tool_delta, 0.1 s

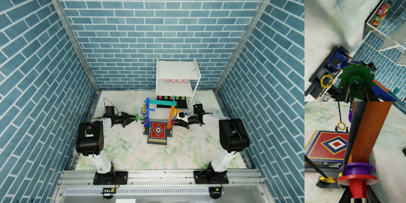R 177 809 461, -88 46 10, 7 -9 99, 24. L -132 798 490, 87 36 35, 8 -78 62, 21. Camera 892, 0 78 63, 100 0 0

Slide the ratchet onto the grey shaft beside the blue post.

R500500500500500500476 L497488504500494498479
